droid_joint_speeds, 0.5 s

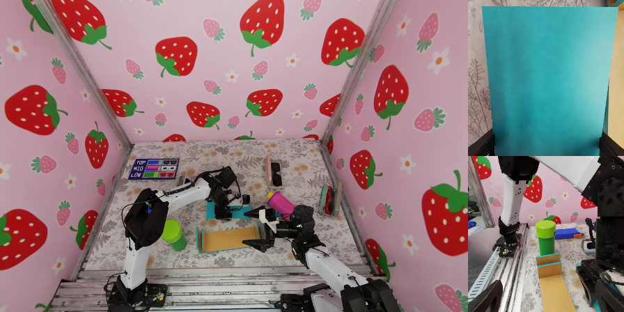R joints 18 69 20 38 -72 -8, 193 -76 206, 0 100 -4, 100 -1 -5, 96. L joints -38 122 92 -49 12 46, 328 5 44, 2 -28 -96, -100 -8 0, 79. Camera -77 -64 900, 64 6 -76, 7 -100 -2

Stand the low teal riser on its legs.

[0.00, 0.00, 0.00, 0.00, 0.00, 0.00, 0.00, 0.00, 0.02, -0.05, 0.05, -0.01, 0.00, 0.61]
